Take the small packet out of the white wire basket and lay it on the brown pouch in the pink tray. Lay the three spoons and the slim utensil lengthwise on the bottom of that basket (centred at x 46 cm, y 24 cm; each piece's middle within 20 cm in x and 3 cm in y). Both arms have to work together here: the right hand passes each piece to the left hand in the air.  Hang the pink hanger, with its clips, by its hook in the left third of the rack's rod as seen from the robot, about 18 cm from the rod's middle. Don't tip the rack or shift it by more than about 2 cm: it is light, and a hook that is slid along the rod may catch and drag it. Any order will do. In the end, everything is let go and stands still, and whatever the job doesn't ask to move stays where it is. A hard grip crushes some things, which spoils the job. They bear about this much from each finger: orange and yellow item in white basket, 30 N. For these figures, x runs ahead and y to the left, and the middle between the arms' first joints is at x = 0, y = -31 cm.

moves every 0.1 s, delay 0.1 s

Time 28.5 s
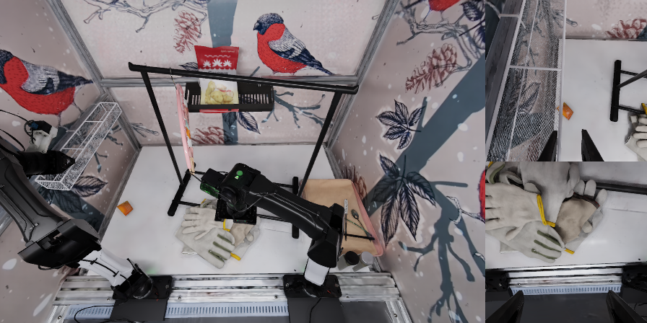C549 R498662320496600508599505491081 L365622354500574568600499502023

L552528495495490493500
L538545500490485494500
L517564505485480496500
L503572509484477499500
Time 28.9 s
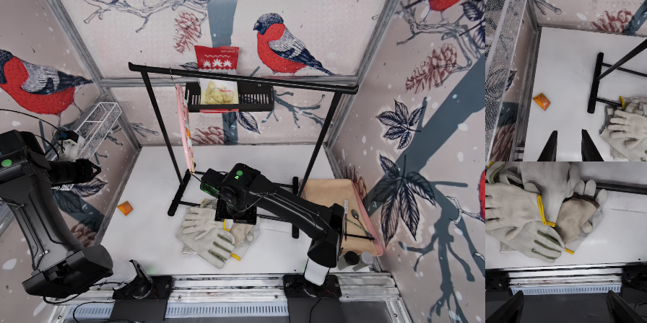C549 R498662320496600508599505491081 L386632349504579561599491505023

L492576511485474504509
L487575511487473508509
L480570513493471512521
L474568516497468514517
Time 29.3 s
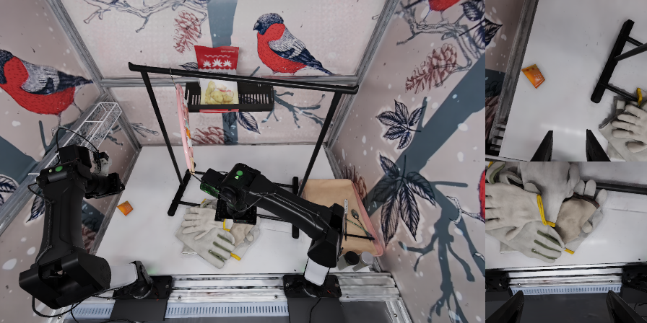C549 R498662320496600508599505491081 L390657349498590543597492522031

L464564520502466514525
L456560525506464513517
L448557527508465509516
L445555527509466507508
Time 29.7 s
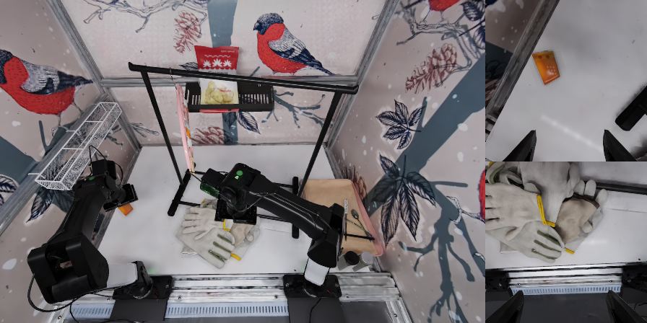C549 R498662320496600508599505491081 L385682351481593531588503547063

L447544522510470505500
L452535518510475504500
L467518513508483505500
L480507509506490505500
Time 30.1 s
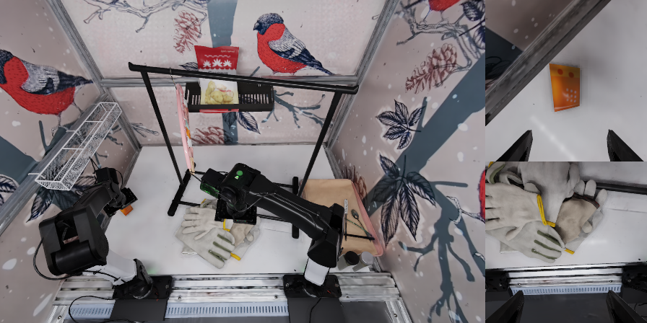C549 R498662320496600508599505491081 L371701356471592527570501571071

L490500506504494505500
L493501502502495504500
L494502499500496503500
L495503497499496503500
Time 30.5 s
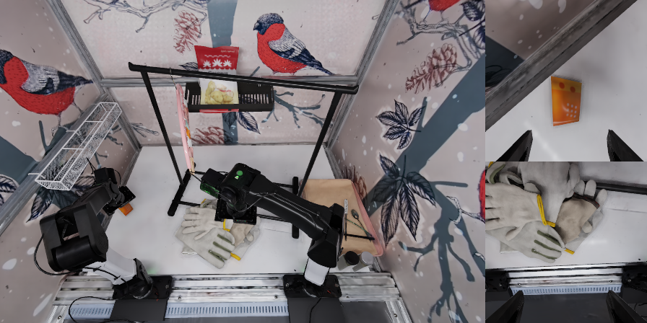C549 R498662320496600508599505491081 L368701359468590530567498574071

L496503497499497502500
L498503498
L499503499
hold
